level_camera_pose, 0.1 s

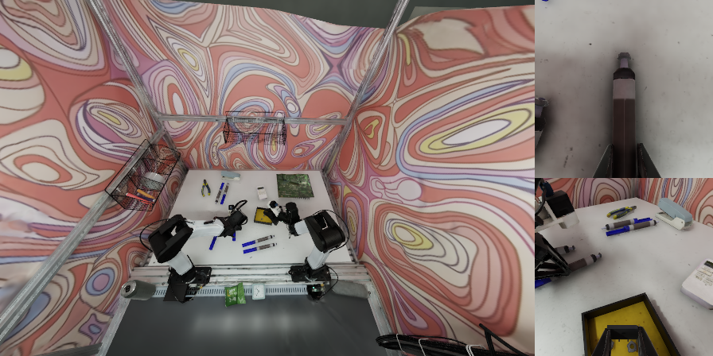R 15 832 448, -84 32 44, 47 2 88, 24. L -184 901 407, -9 83 56, 99 1 14, 18. Camera 921, 2 75 66, 100 -3 0
R504708362416532544547502588024 L454725352491583556599501514018

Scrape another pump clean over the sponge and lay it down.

R504708362416532544547503588000 L455716353494583556600501508000
